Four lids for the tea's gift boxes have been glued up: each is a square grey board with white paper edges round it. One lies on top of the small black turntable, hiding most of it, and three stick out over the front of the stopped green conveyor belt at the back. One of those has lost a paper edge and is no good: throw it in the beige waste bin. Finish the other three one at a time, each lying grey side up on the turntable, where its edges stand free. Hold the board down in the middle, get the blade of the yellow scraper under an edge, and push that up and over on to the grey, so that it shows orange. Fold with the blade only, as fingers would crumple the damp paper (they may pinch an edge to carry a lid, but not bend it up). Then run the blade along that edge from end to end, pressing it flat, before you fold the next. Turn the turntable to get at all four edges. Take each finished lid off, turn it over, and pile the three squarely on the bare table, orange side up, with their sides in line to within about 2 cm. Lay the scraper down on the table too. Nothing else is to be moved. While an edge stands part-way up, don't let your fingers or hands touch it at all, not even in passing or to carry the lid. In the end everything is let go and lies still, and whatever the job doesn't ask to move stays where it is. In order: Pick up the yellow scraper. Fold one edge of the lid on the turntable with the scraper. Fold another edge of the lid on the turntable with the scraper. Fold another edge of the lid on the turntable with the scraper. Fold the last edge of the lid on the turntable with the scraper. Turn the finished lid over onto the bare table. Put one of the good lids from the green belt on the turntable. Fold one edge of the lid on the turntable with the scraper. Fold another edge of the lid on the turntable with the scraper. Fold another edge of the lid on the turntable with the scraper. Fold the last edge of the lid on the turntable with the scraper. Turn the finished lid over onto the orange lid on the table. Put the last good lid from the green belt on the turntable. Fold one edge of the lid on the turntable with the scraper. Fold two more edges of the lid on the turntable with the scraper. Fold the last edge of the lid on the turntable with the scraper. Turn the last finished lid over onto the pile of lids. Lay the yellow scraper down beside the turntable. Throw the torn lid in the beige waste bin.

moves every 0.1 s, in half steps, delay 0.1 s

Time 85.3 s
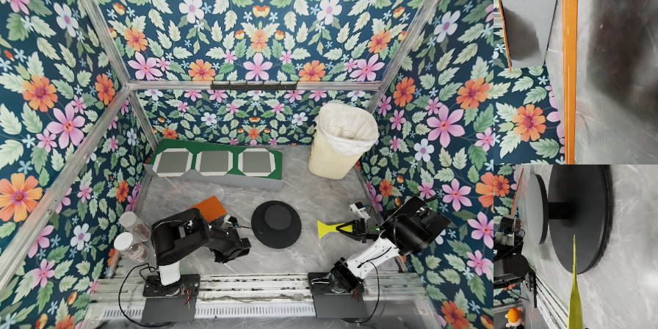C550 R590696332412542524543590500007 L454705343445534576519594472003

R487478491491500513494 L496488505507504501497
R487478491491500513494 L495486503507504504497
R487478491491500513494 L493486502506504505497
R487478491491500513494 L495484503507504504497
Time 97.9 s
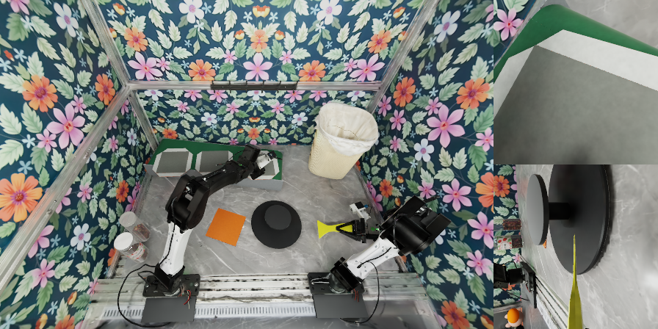C550 R589696332412542524543590500007 L518692405538565565541551425041

R487478491489500512494 L470438394566498574500
R487478491489500512494 L459436395564496569500
R489478491489502512494 L449436400562494565500
R489478491489502512494 L445436420555492553500
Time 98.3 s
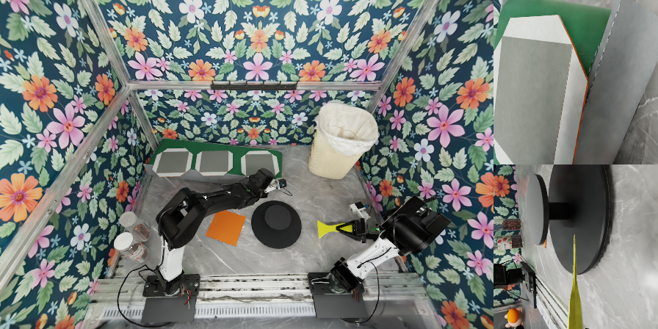C550 R589696332412542524543590500007 L517692386523559577514576437044

R488478492489500512494 L446436437550490544500
R487478491489500512494 L458438472537488524500
R487478491491500513494 L467444492528488511500
R489478491491502513494 L478446507518490500500
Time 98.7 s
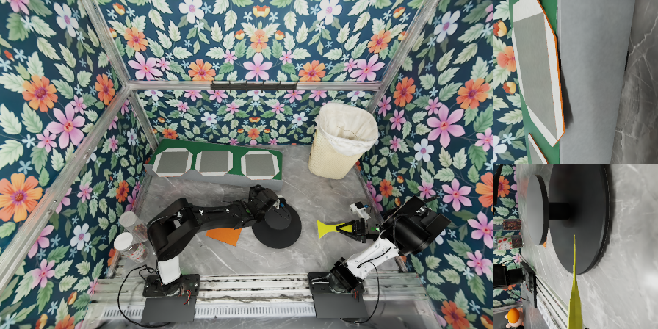C550 R589696332412542524543590500007 L512690375512549586493587452044

R488478492491500513494 L480454504514492496500
R487478491491500513494 L483458504512492495500
R487478491491500513494 L485458502511492494500
R488478492491500513494 L487464502508494494500
